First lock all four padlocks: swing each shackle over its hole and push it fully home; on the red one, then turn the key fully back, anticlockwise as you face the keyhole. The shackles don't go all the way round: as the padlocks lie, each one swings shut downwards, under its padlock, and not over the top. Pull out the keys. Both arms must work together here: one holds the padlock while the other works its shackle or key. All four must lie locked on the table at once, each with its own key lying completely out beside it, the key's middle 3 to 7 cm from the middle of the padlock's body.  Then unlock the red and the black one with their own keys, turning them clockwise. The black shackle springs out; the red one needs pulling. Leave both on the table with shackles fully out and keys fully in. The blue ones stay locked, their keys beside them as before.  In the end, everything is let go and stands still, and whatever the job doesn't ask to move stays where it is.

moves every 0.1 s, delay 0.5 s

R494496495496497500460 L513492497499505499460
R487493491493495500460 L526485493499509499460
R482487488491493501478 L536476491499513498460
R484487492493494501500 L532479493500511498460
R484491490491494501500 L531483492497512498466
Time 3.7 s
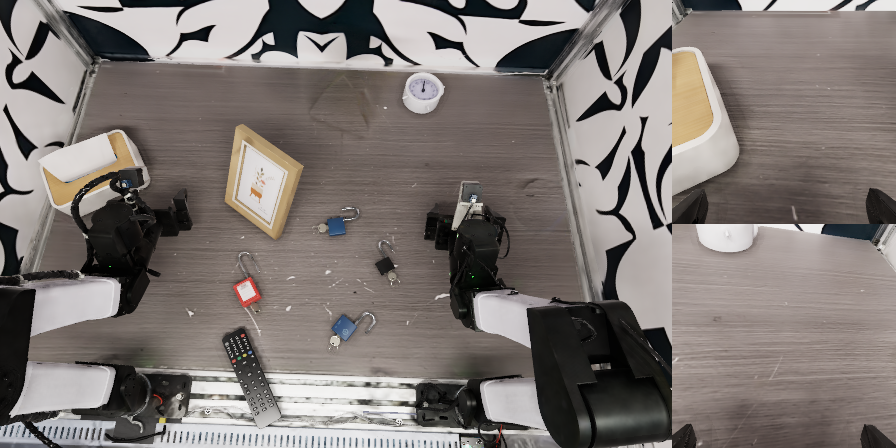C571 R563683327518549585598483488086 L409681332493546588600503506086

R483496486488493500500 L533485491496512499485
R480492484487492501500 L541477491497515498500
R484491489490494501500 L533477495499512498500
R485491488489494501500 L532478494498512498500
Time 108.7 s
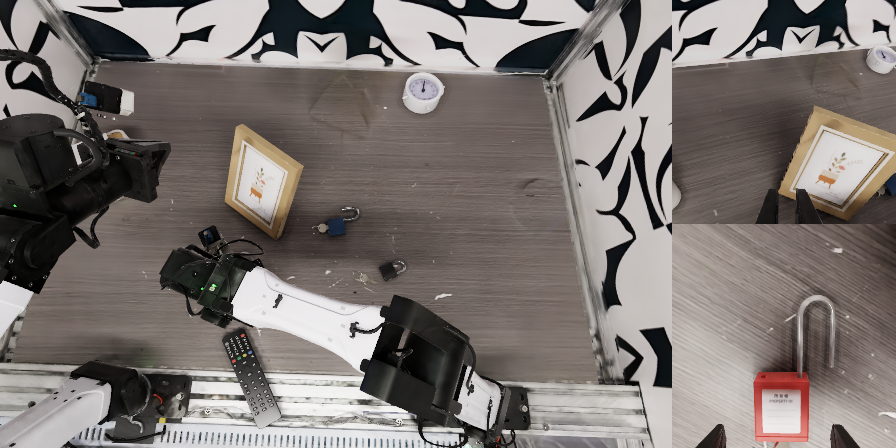C571 R455684283487597522586500551061 L432628328532556577595487471013

R503514500
R503513500
R503513500
R503513500
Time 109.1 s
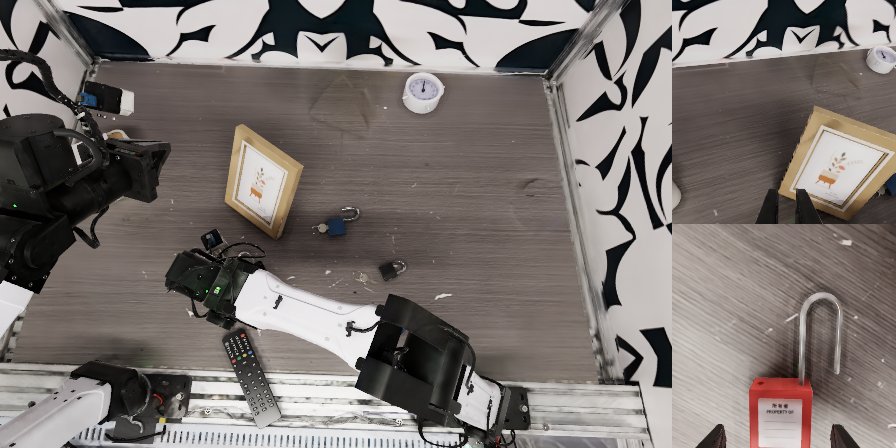C571 R455687284486596522586501552061 L432628328532556577595487471013

R504511500
R505509499
R505506499
R505506499
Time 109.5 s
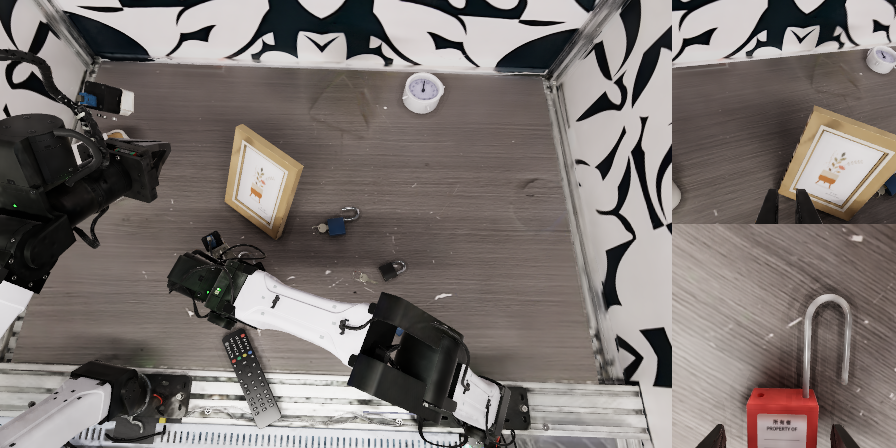C571 R454690284485596522586501552061 L432628328532556577595487471013

R505505499
R506506499
R505505499
R504503500
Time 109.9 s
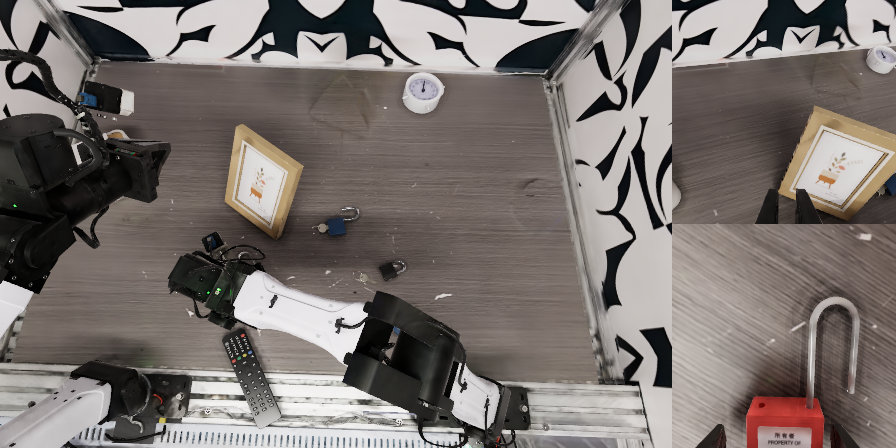C571 R454691284485596522586501552061 L432628328532556577595487471013

hold
hold
hold
R500500500500500500460
R500500500500500500460
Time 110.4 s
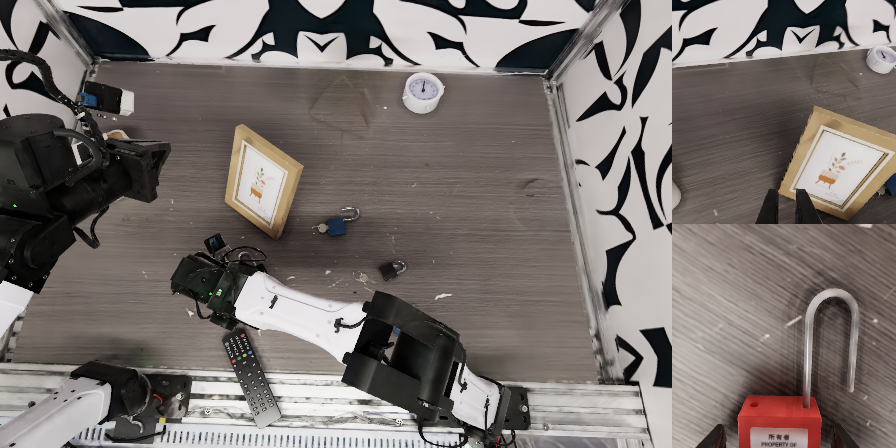C571 R455692283487597522586500552061 L432628328532556577595487471013

R500500500500500500460
R500500500500500500462
R500500500500500500462
R500500500500500500462
R501488500
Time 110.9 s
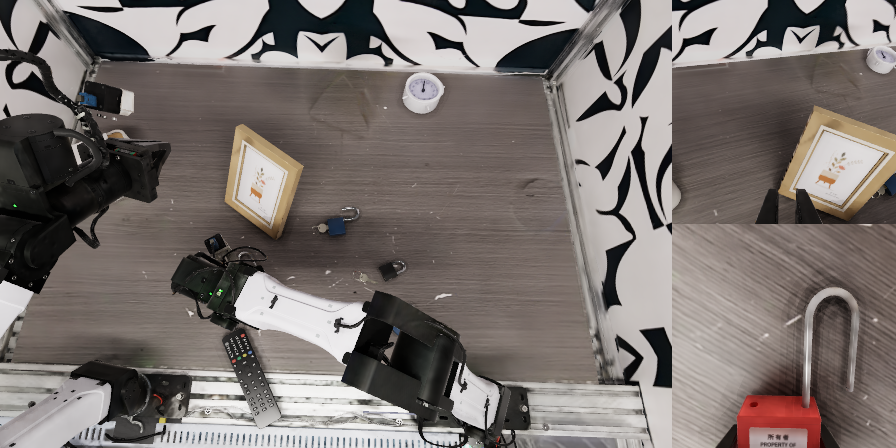C571 R455692283487597522586500552038 L432628328532556577595487471013

R501476500
R501465500
R499455500
R499450502501499503490 L502500499
R502448502501498504490 L503500499499501500500
R507451504501496507490 L508501497499503500500
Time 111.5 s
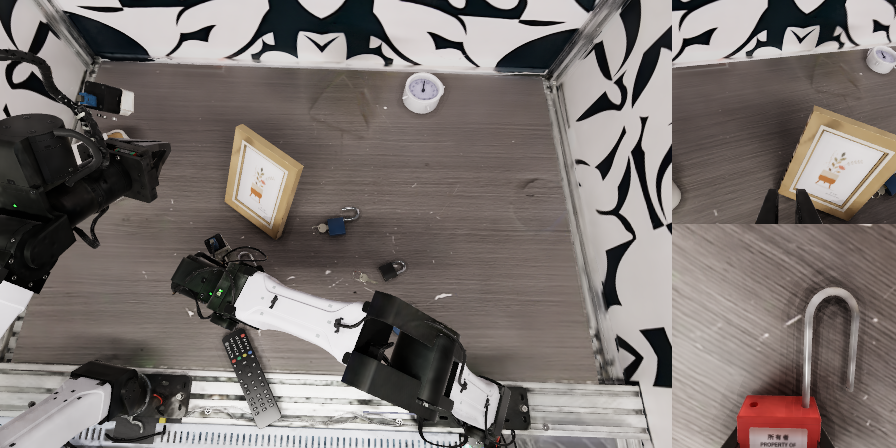C571 R455692283488597521586500552038 L432628328532556577595487471013

R509453508502494511490 L512500496500504500500
R512458512504493514490 L518500494500506500500
R513466514505491515490 L521500493500507500500
R508470514507489517490 L522500493500507500500
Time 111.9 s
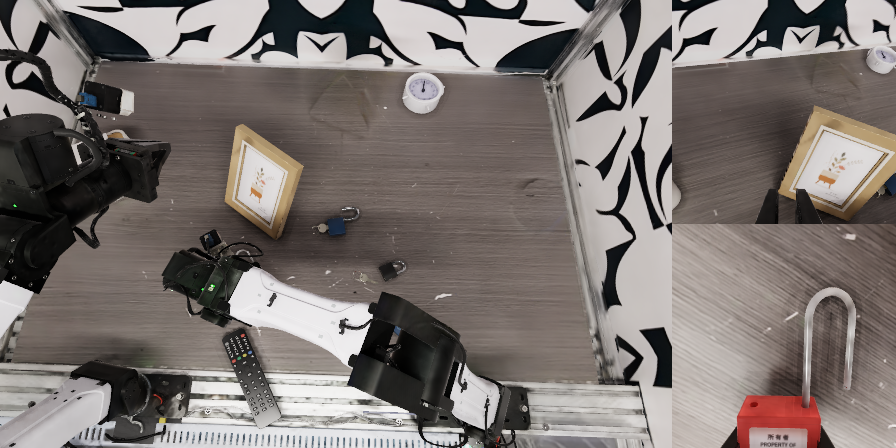C571 R455685283489597520585498553038 L432628328532556577595487471013

R504470515508488519490 L522500492500507500500
R501467516510488520490 L522500492500507500500
R499465518511487521490 L521500492500507500500
R498464518513487522490 L521501492500507500500
